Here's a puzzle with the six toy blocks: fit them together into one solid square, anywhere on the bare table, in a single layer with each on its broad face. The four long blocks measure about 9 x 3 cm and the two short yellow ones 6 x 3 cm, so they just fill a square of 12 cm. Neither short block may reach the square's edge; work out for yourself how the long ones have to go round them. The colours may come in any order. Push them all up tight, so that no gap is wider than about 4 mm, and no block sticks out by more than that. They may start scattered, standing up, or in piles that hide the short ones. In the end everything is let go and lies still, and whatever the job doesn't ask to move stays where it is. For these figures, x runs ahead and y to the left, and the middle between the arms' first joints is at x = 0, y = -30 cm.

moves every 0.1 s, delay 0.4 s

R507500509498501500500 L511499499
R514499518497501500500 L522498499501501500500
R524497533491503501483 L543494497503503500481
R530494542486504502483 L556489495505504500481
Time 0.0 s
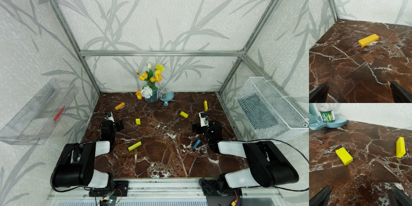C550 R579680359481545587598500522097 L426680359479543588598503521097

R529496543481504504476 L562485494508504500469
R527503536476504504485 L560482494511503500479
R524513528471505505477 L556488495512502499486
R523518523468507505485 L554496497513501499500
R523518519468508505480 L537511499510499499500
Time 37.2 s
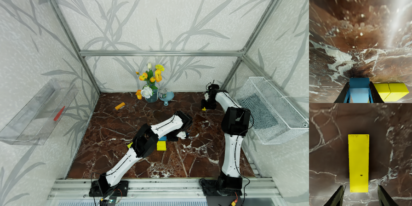C550 R606693397498596528598507483055 L522695335475597500496499400028

L504500496
L504500496
L505500496
L504500497
L504500497
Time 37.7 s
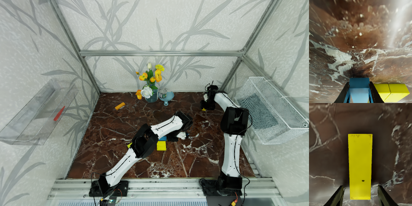C550 R606695398498596527598507483055 L522695335475597502496501400028

L504500497
L504500497
L504500498
R500497500 L503500498
R500497500 L503500499
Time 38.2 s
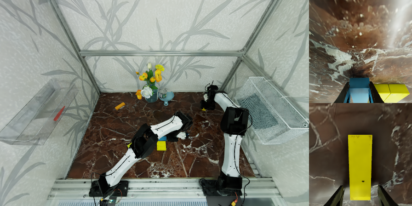C550 R606696398498596528598507483055 L522695334475597502496501400028

R500497500 L503500499
R500497500 L502500500
R500497500
R500497500
R500497500
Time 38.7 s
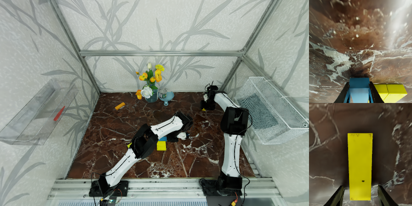C550 R605696397497596527598507483055 L523695334476597502496501400028

R500498500
R500498500501500500464 L500499501500500500527
R500498500500500500464 L500499501500500500527
R500488501501500500480 L498490502501500501528
R500478501501500500491 L494481503501500502511
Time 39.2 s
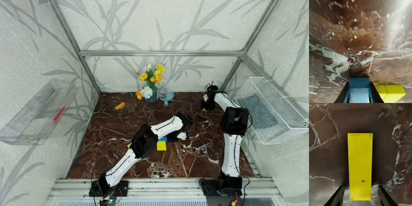C550 R605696397497596527598507483055 L523695333476597501496500400028

R493469492501500500491 L486471504502498502505
R485461485502499500491 L478463503502496501500
R470462468 L462462499503492500500
R459469455502498500490 L450462498504488498500
R452479447502498500490 L441466500506484495500
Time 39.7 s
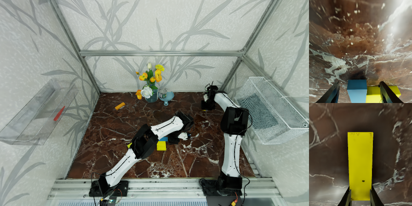C550 R605695396497597526598507483028 L525694332479598500496499400063

R451485449503498499490 L441473503508483493500
R452489450504499499490 L437481502509481492494
R453490451505500499490 L435485500509480491494
R453491451505501500490 L432488500509479491494
R453492451505501500490 L431489501508479490500
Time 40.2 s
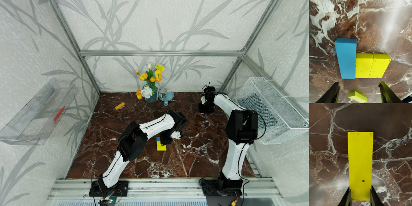C550 R591685378495597523599508487028 L509685327480598496507497400063

R453494450505502500490 L431493500508479491500
R453495449504502500490 L430498498507479492500
R454497448503503500490 L438506498506483493500
R454498448503503500490 L446513499505487494500
R455500445502504499490 L468516503504494497500
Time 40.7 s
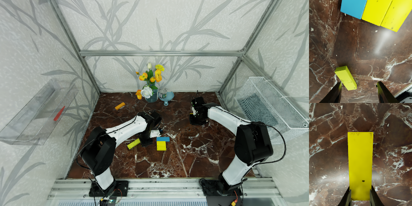C550 R569682353494597524599508493028 L480682322491600497535500406056

R456502443502504499490 L485517506504499499500
R458504443501505499490 L497509509504502500500
R459507443501506498490 L498504508503503500500
R465511450501507498490 L496501505502502501500
R469517456501507498490 L495501503
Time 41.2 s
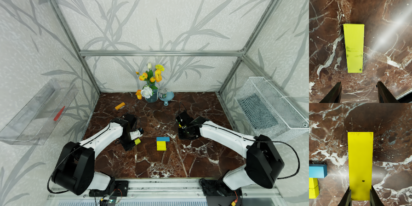C550 R546681328492596525600509500028 L457687318500600497557498418056

R485523477501508497490 L495501501500502503500
R496526493502508496490 L494501501500501503500
R503519505503507497490 L494501500
R504512507503505497490 L494501500
R503507508503503498490 L495501500
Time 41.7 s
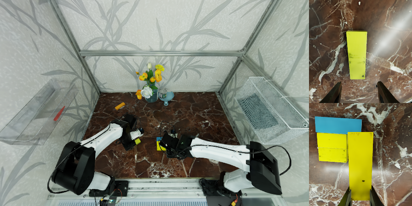C550 R528683305490596524599510503028 L459688320502600500556499417056

R503506507502502498490 L496501500
R504506507502502497490 L497501500
R505506506502502496490 L498500500
R505506504501501497490
R504504503
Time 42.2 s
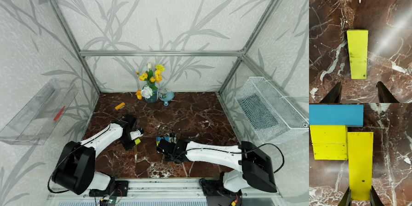C550 R526687303491596525599510498028 L458688320501600501554500416056

R502501502
R501500502
hold
hold
hold
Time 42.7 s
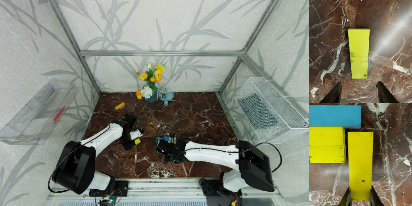C550 R527689304493596526600508497028 L457688320500600501555501416056

R500509499 L500507500
R500518498 L500515501
R500517498 L499514500
R499515498 L500515502
R495511500 L501513504
R496508500 L502510504
R497505499 L501508503
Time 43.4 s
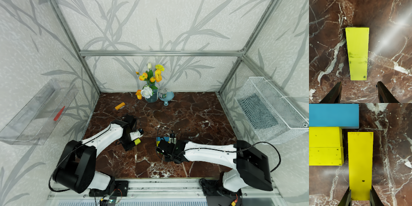C550 R528692304494596526600507497028 L457691319500600499555500416056

R498502499 L502505504
R498500499 L501504503
L501503501
R497501501
R495501504
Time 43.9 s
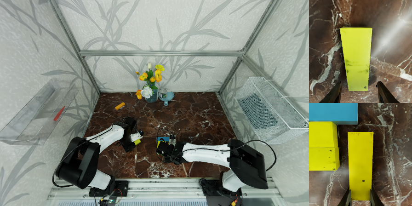C550 R528696304494596527600507497028 L457695319500600499555500416056

R495501504
R492499506
R490498507
R490498508
R490498507
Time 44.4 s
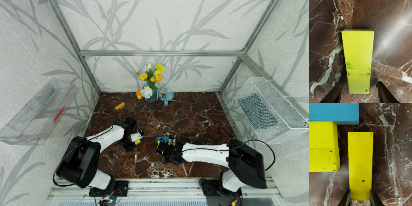C550 R527696304494596526600507497028 L457696320500600500555500416056

R492499506
R493499505
R494499504
R495499503
R496499503
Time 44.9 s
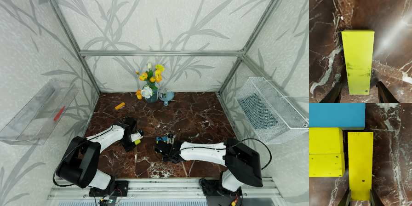C550 R526696306494596527600507496028 L457696320500600500555500416056

R496499502
R496499502
R496499502
R497499501
R498499500
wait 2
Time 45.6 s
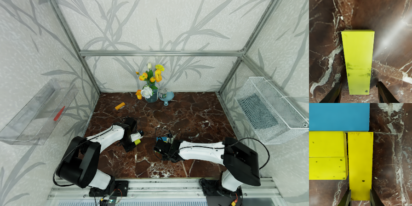C550 R525696307494596527600507497029 L457696320500600500555500416056

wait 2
R499499500500500500526 L500500500500500500463
R499499500500500500526 L500500500500500500463
R500489500500500500527 L500492500500500500479
R501480499500500500510 L500485500500500500492
R511466501498500500500 L506472499501503500492
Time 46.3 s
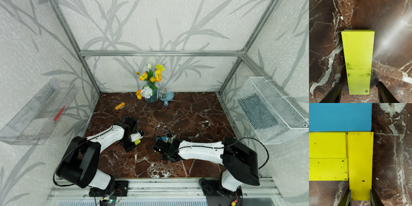C550 R524696307494596527600507497032 L457696320500600500555500416047

R521453502496500500500 L512460498501505500492
R544445507492500501492 L532457494503514499490
R562445508489499500492 L546461487502520499490
R577454507485497498491 L555472479500524499490
R581462503482495497495 L557479477499524500490
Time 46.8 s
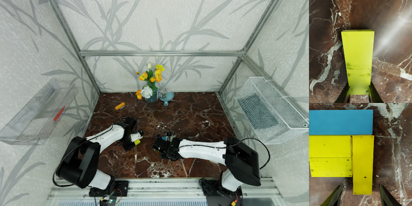C550 R524692308494596526600508497062 L457694319499600499554500416027

R573479499482493497500 L558487479500524500490
R565491497483491498500 L559495480500525500490
R539505491487490499500 L550506484500521500490
R517513489492490501500 L542514490500517499490
R502512488495491501500 L526516498501510498490
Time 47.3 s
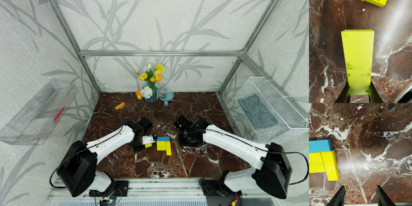C550 R549673317493599514599508488051 L478683314500600501524501403027

R500510489497495501500 L516513504502504497490
R499504494499497501500 L511505507503502496490
R499504494 L507502504502501497490
R500504494 L504501502
R500504493 L502500501
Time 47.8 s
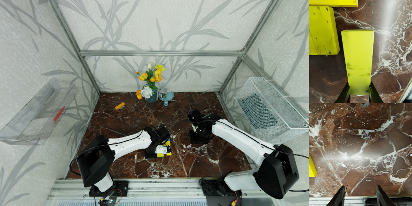C550 R563673317494600502600506493050 L494688307497600499498499400027

R500502494
R499500496
R499498498
R499498499
hold
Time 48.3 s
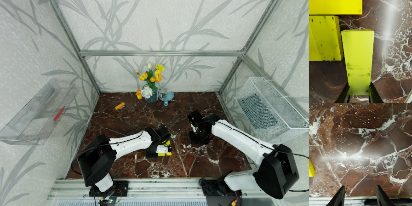C550 R563675316495600501600505494050 L496689308499600501498500400027

hold
hold
hold
L500507501
L500514501500501500490
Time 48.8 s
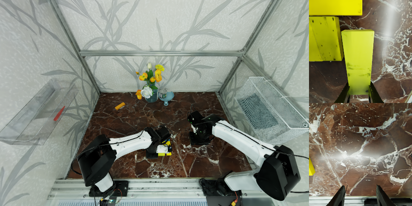C550 R563675316494600501600506495050 L496689308500600501497501400027

L500518500
L500518500
L502510501
L502504502
L502501502
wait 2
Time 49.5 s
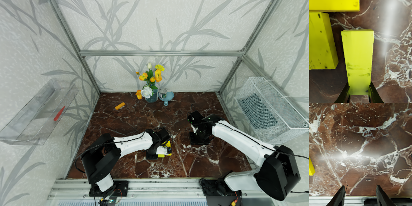C550 R563675316494600501600506495050 L495695308498600500496500400027

L502501503
L504501504
L505501505
L507498507
L508498509
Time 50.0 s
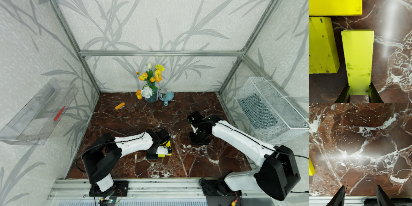C550 R563675316494600501600506495050 L496695308500600501496501400027

L508498508
L508499508
L507499508
L505499507
L503499506
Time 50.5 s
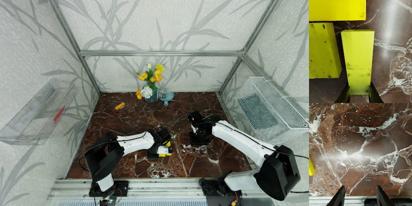C550 R563675316494600501600506495050 L498696309499600500496500400027

L502499504
L502499504
L502499504
L502499504
L502499504
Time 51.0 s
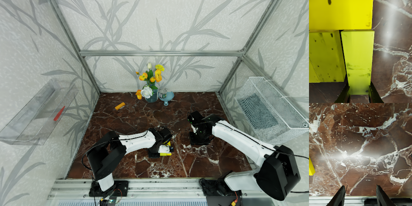C550 R563675316494600501600506495050 L499696310499600500495500400027

L501499503
L500499502
hold
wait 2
L500499501
L501498502
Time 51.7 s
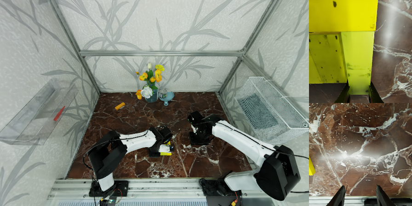C550 R563675316494600501600506495050 L499696311499600500496500400027

L501498501
L501498501
L501499500500500499527
L501499500500500499527
L501499500500500499519
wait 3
L500490499500500500510
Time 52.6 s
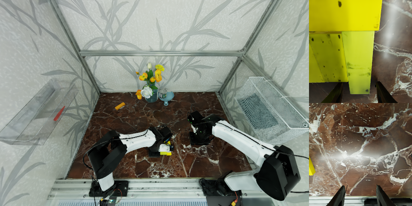C550 R563675316494600501600506495050 L499696312500600501496501400052

L500480499500500500510
L484471500501498498505
L467465500502496497500
L444468513504491496500
L430477523504488496500
L427488535503487496500
L431493540503489495500
